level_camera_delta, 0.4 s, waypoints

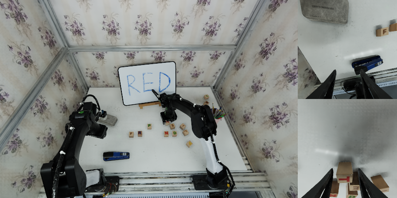R 140 852 514, 1 100 -2, 97 0 25, 52. L -273 734 358, 3 99 16, 97 1 -24, 53. Camera 875, 1 76 65, 100 -1 0

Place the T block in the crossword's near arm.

R500503499499500500485 L501500500500500500501
